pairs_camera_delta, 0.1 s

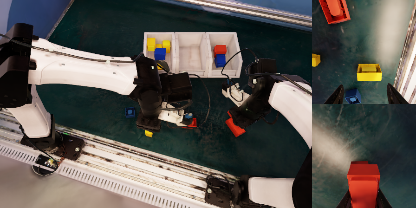R 275 50 687, 4 37 93, 88 -46 15, 31. L -5 52 666, 6 43 90, -25 88 -41, 63. Camera 699, -1 -44 -90

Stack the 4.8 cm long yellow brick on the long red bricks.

R: position x=+0 y=+15 z=+2 rotation rx=-2.4 ry=-0.8 rz=+0.4 grip=-31 | L: position x=-13 y=+3 z=+4 rotation rx=+0.0 ry=-2.6 rz=+1.3 grip=+1
